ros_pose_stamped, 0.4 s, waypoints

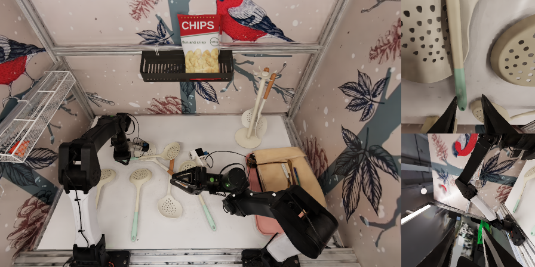R 190 24 280, -2 97 24, 16 24 -96, 46. L 410 295 52, -6 8 -100, -98 -19 4, 38. Camera -113 -56 874, 64 0 -77, -1 -100 0
right_pose: {position: {x: 0.1899, y: 0.0244, z: 0.2797}, orientation: {x: -0.613, y: -0.057, z: -0.059, w: 0.786}}
right_gripper: {position: 0.0456}
left_pose: {position: {x: 0.4100, y: 0.2949, z: 0.0518}, orientation: {x: -0.769, y: 0.638, z: 0.046, w: 0.012}}
left_gripper: {position: 0.0380}

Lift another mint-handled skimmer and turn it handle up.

right_pose: {position: {x: 0.1895, y: 0.0250, z: 0.2795}, orientation: {x: -0.612, y: -0.058, z: -0.060, w: 0.786}}
right_gripper: {position: 0.0464}
left_pose: {position: {x: 0.4193, y: 0.2987, z: 0.0436}, orientation: {x: -0.771, y: 0.635, z: 0.015, w: 0.031}}
left_gripper: {position: 0.0373}
